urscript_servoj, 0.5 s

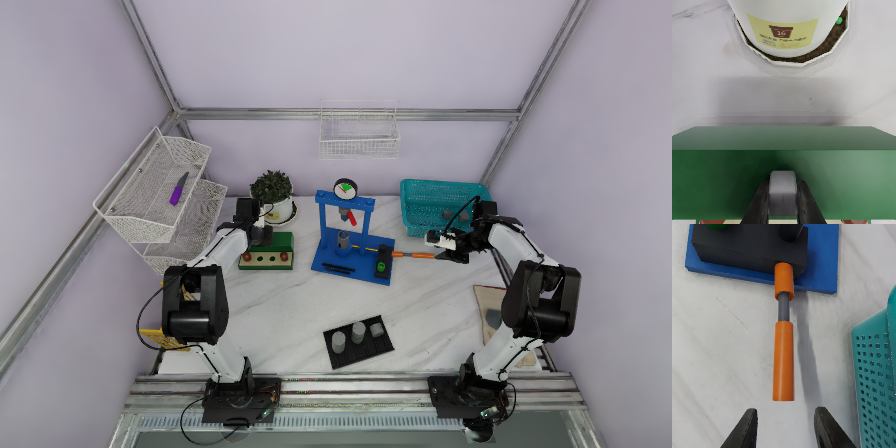R joints -10 100 76 -51 -30 -91, 380 -287 115, 30 44 -85, 95 -16 25, 39. L joints 0 100 71 -27 -1 0, 445 300 110, 56 0 -83, 0 -100 0, 16. Camera -117 57 869, 63 -1 -77, -1 -100 0
servoj([-0.1788, 1.7536, 1.3307, -0.8926, -0.5183, -1.5890]) # right
rq_move(148) # right
servoj([-0.0020, 1.7412, 1.2420, -0.4725, -0.0089, -0.0036]) # left
rq_move(210) # left

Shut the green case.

rq_move(147) # right
servoj([-0.0046, 1.5002, 0.9144, -0.1941, -0.0157, -0.0087]) # left
rq_move(214) # left
